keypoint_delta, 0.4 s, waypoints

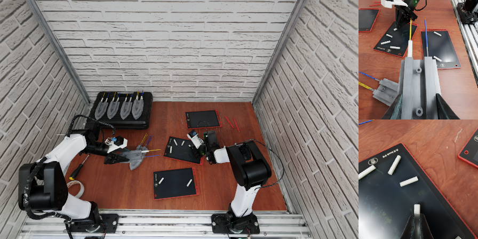R 82 884 511, -51 68 53, 73 1 68, 5. L -240 755 392, 81 58 5, 7 -1 -100, 42. Camera 910, 1 78 63, 100 -1 0

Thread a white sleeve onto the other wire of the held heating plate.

R490417487474502448455502449 L501499501496501541502500458
